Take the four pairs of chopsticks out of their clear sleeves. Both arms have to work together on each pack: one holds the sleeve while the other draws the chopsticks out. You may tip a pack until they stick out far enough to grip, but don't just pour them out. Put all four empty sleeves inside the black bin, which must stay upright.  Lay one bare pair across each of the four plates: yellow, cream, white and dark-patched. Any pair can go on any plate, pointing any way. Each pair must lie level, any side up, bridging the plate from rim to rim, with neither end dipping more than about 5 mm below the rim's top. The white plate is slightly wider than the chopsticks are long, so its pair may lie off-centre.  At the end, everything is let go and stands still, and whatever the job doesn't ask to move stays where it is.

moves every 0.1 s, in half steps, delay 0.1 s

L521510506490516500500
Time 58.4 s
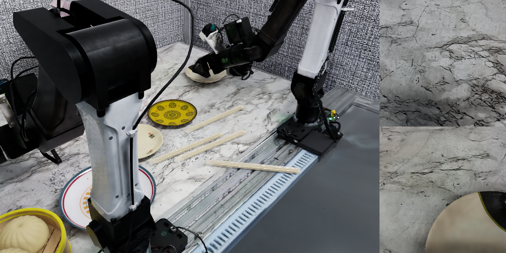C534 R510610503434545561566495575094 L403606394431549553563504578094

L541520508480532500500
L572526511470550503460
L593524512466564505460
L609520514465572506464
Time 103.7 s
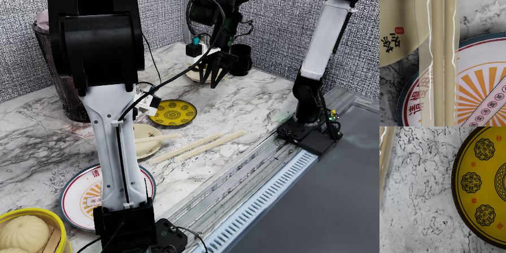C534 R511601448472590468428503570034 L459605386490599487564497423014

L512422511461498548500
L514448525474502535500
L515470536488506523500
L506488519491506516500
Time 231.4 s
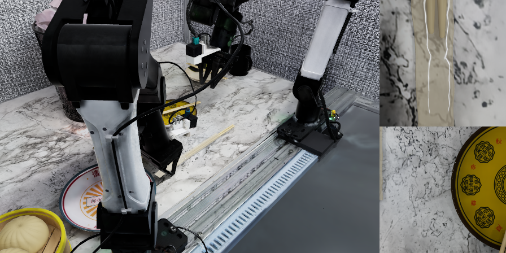C534 R510601448471590468428502569033 L486627388517597518571500429034

L499500502500500500475
L499500502500500500475
L500500500500500500488
L500498500
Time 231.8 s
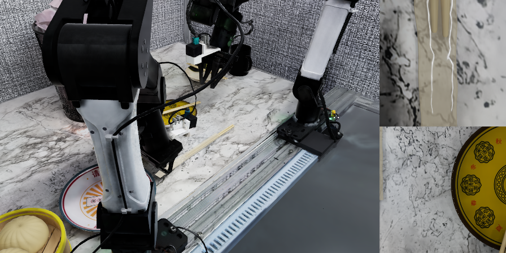C534 R510601448471590468428502569033 L486628389517597518571500430014

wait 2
L501500498498500499505
L500500497
L499496492496500499500
L501492486493500500500
L501480478490504500500
L502468474488508499500
L488450476491514498500
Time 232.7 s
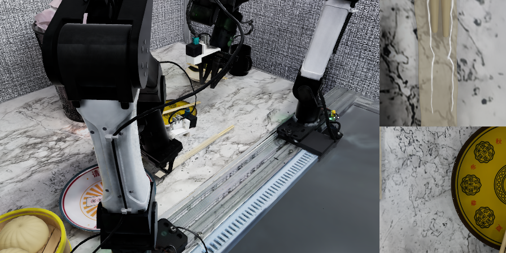C534 R510601448471590468428502569033 L486627388517597515571499430014

L476438482495520496500
L442434497501520496500
L418436506505520494500
L400450513506512495500
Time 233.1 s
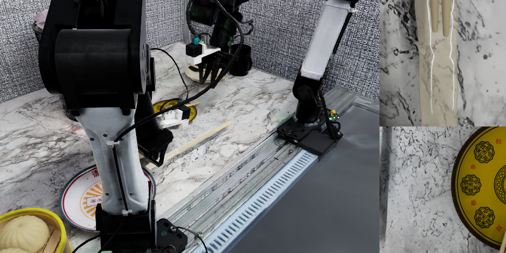C534 R510601448471590468428502569033 L479619387517598513568498427014

L398462516506510495500
L419480514504502495500
L440490513502496494500
L474492508502498494500
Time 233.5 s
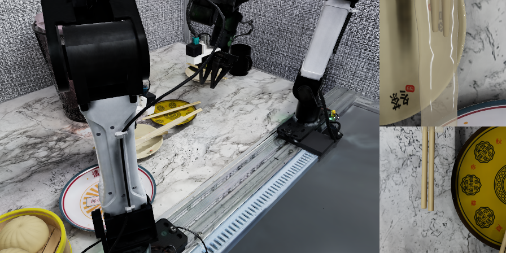C534 R510601448471590468428502569033 L461614390515597517570501429014

L494492505502502494500
L505490504502504494500
L506492502502504494500
L506492505502502494500
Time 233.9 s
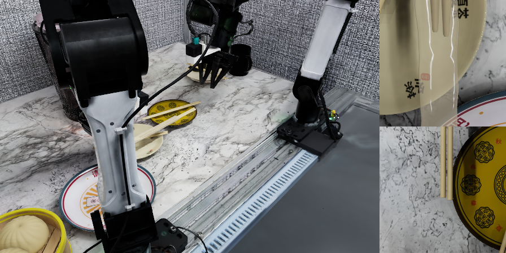C534 R510601448471590468428502569033 L458614391515597516571501430014

L506492505502502494500
L505494504502502494500
L504496501
hold
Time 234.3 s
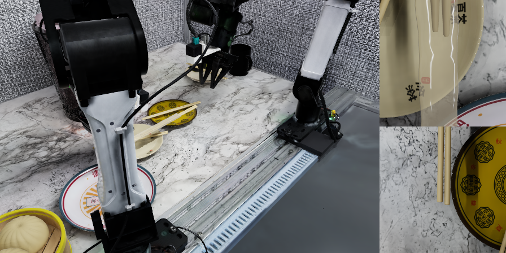C534 R510601448471590468428502569033 L459613391517597517570500429014

hold
hold
hold
hold
